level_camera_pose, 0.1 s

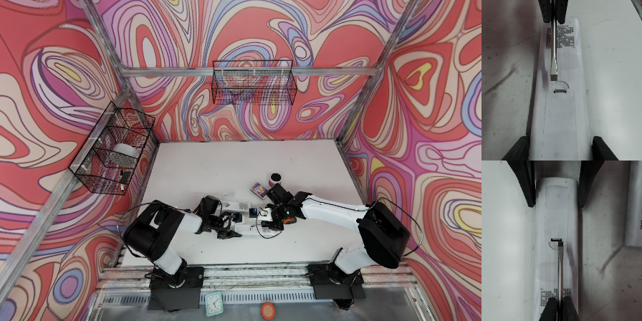R 92 825 327, -48 88 0, 0 0 100, 4. L -15 869 322, 81 58 0, 0 0 -100, 49. Camera 891, -1 77 64, 100 1 0
R523706332452588500500500600004 L496717330581558500500500400049

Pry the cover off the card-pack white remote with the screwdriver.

R525711331457590499501502600000 L495720330578562500502498400008
